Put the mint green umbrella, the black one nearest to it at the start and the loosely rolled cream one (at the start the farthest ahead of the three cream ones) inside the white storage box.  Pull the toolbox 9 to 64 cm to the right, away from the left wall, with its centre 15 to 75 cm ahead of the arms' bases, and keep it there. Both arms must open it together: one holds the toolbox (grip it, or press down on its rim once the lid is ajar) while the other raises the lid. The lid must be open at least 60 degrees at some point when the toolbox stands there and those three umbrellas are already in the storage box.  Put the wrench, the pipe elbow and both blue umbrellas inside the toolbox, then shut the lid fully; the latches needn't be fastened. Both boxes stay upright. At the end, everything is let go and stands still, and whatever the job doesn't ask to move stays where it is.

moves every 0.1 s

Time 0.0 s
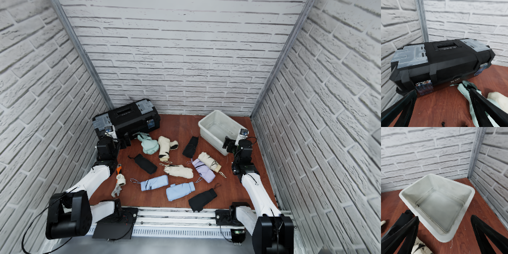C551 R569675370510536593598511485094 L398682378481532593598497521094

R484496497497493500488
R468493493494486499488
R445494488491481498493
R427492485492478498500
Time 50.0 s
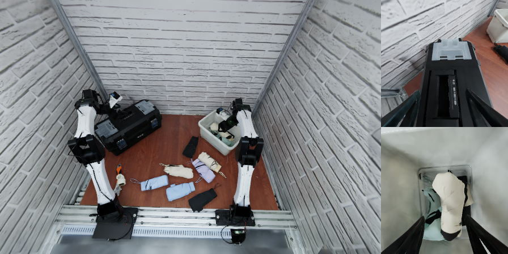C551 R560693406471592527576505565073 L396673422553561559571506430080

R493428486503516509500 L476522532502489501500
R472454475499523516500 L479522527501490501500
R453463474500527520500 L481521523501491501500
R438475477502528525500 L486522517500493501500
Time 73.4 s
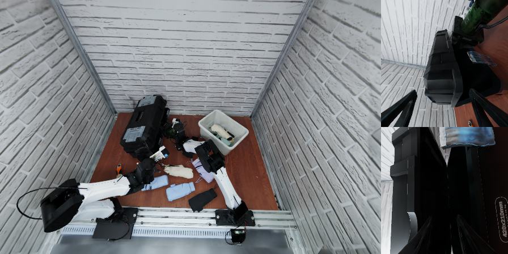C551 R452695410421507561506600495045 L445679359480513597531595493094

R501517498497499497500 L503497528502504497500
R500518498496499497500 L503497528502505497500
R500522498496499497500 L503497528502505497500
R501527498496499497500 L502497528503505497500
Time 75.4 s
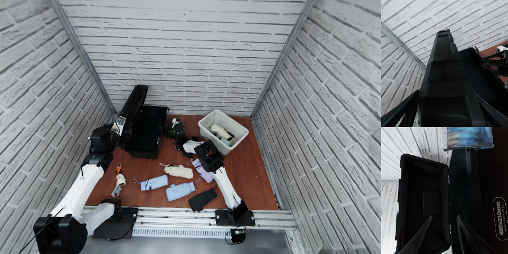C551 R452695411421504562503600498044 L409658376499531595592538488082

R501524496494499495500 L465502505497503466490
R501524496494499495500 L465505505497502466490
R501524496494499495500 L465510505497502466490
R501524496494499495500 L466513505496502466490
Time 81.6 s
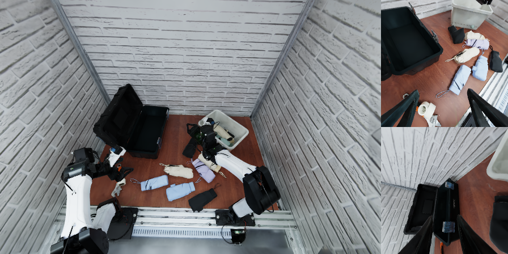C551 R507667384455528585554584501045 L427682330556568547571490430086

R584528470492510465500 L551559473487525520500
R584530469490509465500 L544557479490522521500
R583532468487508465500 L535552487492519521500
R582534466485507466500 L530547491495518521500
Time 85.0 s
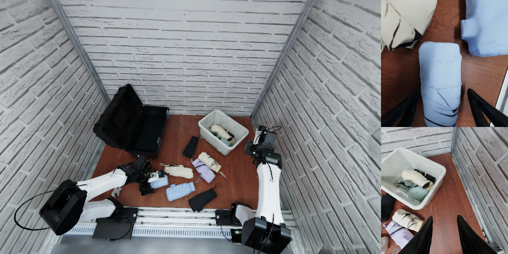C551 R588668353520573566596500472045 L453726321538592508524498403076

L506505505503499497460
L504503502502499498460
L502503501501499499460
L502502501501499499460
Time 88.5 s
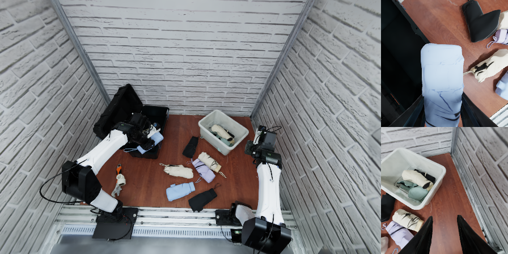C551 R588668353520573566596500472045 L446687371522592533573507432050

L481474590514477499490
L480475590514477499490
L479476590514476500490
L478478590515475500490
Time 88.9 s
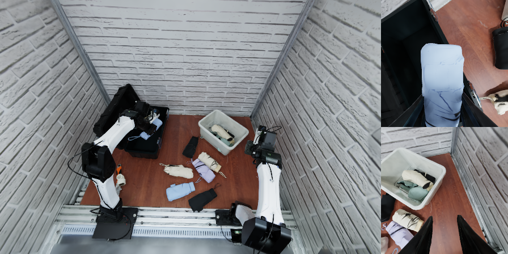C551 R588668353520573566596500472045 L443688397514590542585511448050

L477482588515474500490
L475485586514474499490
L472494582515472500490
L470503576514470500490
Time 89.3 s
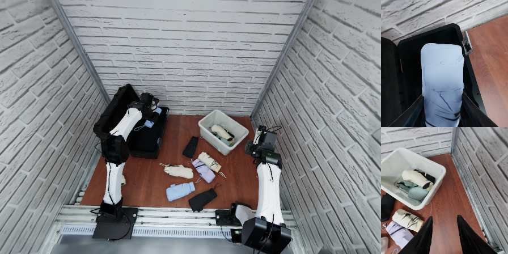C551 R588668353520573566596500472045 L440692425504585553594514469050

L470522550510475501490
L473535531507480501490
L475537512504486502490
L478530515506490502490
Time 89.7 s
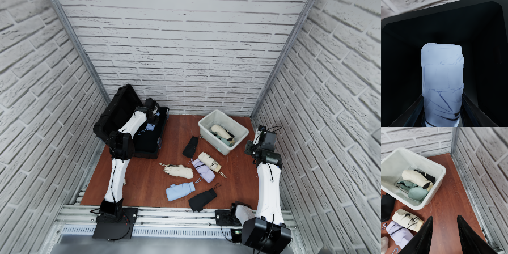C551 R588668353520573566596500472045 L436712430495587549597515483050

L481517520509493501490
L483510522510494501490
L484503520509495501490
L485498519509495501490
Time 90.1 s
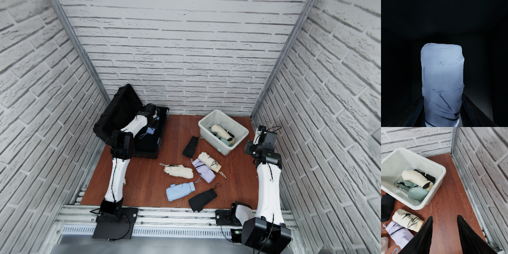C551 R588668353520573566596500472045 L434722431494587548598515485050

L486496517508495501490
L487496515507496502490
L487496514506496502514
L486496512505496502512
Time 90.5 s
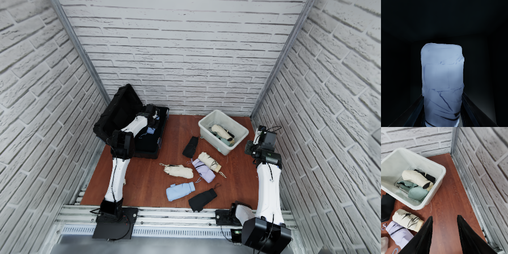C551 R588668353520573566596500472045 L434723433494586551598515485056

L486496511505496502511
L487494508504496502500
L487494506503496502500
L486495505502496502500
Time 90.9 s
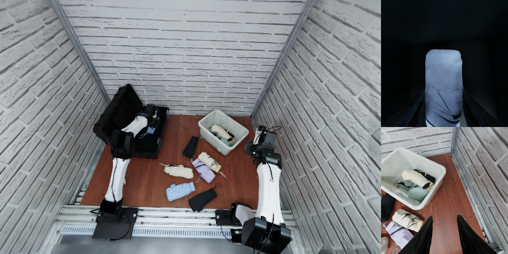C551 R588668353520573566596500472045 L434723434494585553598515486061

L487495504502496502500
L489496504502496502500
L491496503501497502500
L495496502
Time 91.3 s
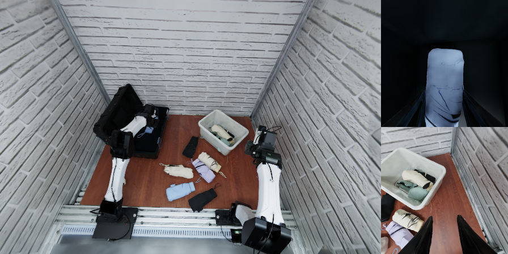C551 R588668353520573566596500472045 L430722435491584553598517490061

L500497502
L502497501
L503498501
L503499499
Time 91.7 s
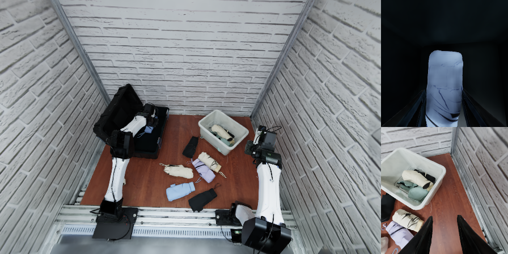C551 R588668353520573566596500472045 L430721436490583554598518490061

L503501499
L503502498
L502502498
L503502498
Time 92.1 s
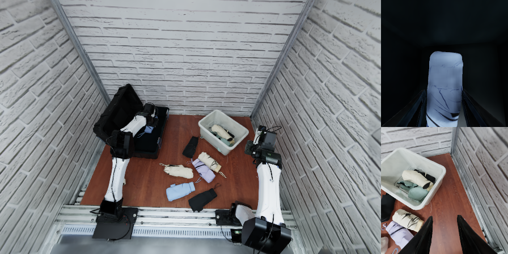C551 R588668353520573566596500472045 L430721436490583554598518491061

L502503498
L502502498
L505482498501501499500
L507463498503501499500
L510436499505501499500
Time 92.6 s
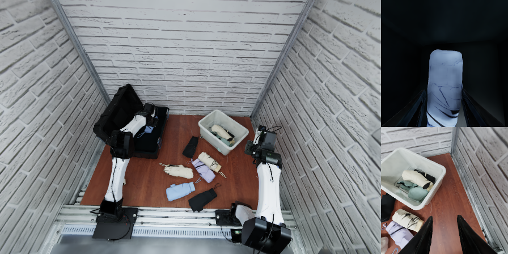C551 R588668353520573566596500472045 L430720435490584553598518490061

L511411500508500498500
L515393497511503497525
L518389489511506497525
L525404466505512497513
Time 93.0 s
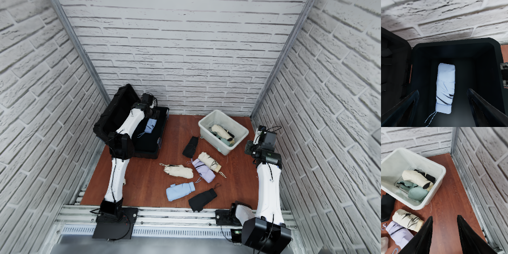C551 R588668353520573566596500472045 L433695436493580560598516490086

L532418449500517497500
L538442430494521499500
L542460421492523499500
L543481416491524500500
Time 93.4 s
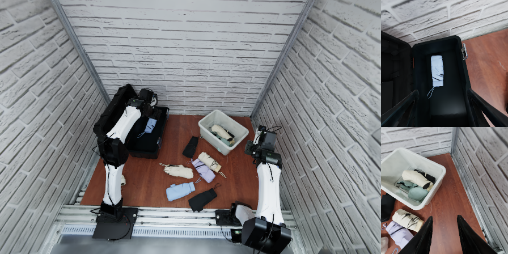C551 R588668353520573566596500472045 L443679417503583556595514473086

L542490417492523499500
L540496420495522499500
L539496423498521498500
L538498425500520497500
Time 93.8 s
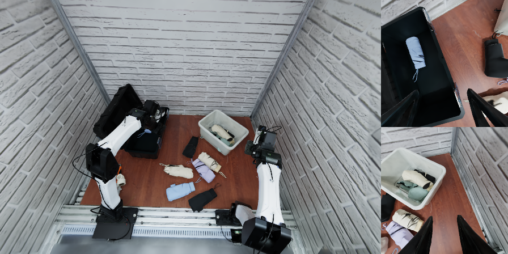C551 R588668353520573566596500472045 L454683389512590543587511452086

L539499428501520496500
L538502430501519496500
L538506431501519496500
L536510430500518496500
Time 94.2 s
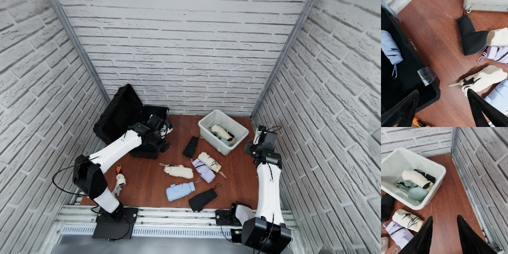C551 R588668353520573566596500472045 L465687364520591535575509435086

L535512430500517496500
L534514430499517496500
L534515430499516496500
L533517431498515496500
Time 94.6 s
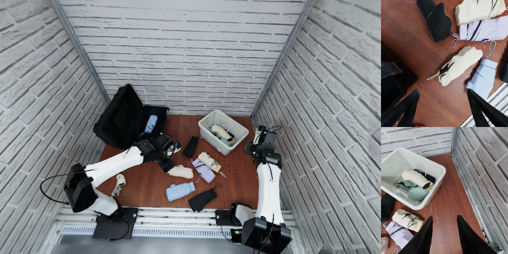C551 R588668353520573566596500472045 L475695340525593526560506420086

L532519431498515497500
L530520434498515497500
L528520437497515497500
L523517447497514497500
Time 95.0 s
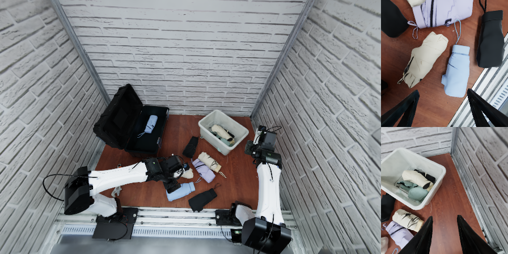C551 R588668353520573566596500472045 L485704317527595516543503410086

L520514456497515497500
L513509473498510497500
L506506486498505498500
L501503494
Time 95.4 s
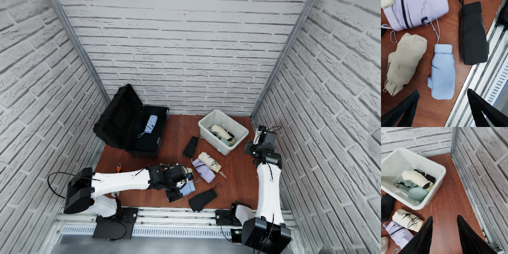C551 R588668353520573566596500472045 L489706310529595512534501406086

L500502496
L500502496
L500502496
L499501496
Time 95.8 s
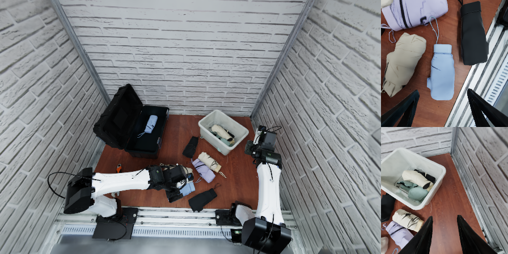C551 R588668353520573566596500472045 L489707309530595511534501406086

L499500497
L500498499
L501497500
L501496500
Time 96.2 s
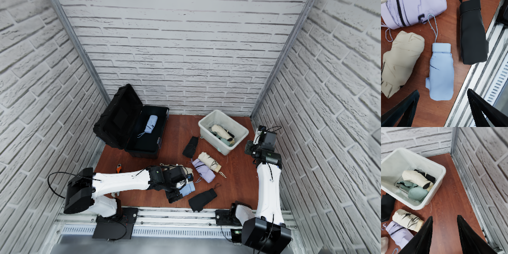C551 R588668353520573566596500472045 L488707309530595510534500406086

L500497500
L500497500
hold
hold
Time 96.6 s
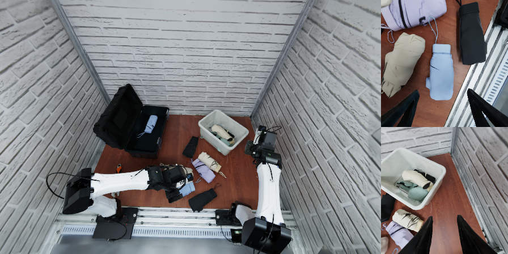C551 R588668353520573566596500472045 L489706309531594511534500406086

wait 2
L503515503
L507529506
L509540507
L512545507
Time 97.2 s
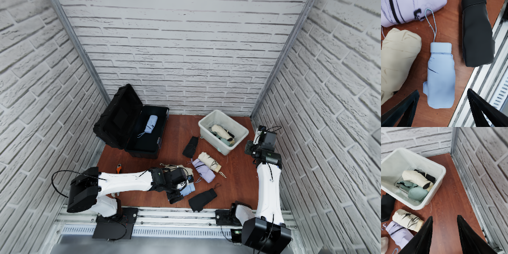C551 R588668353520573566596500472045 L489714309530595510534500406086

L513540507
L514534508
L512526507
L510522507
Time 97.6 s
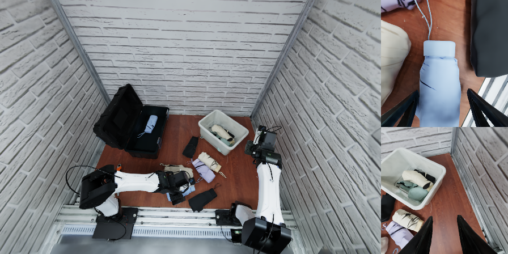C551 R588668353520573566596500472045 L492724310530595510533500406086

L507514506501500499460
L504510504500500500460
L501508502500500500460
L500507502500500501460
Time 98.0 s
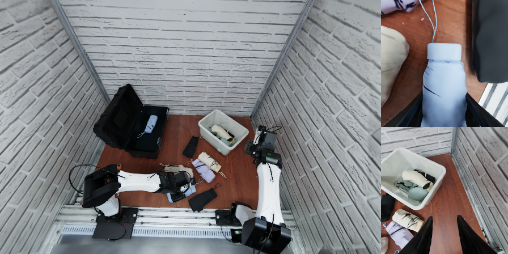C551 R588668353520573566596500472045 L493725310531594511533500406060

L500507503500500501460
L500507503500500501460
L500506503
L500506502
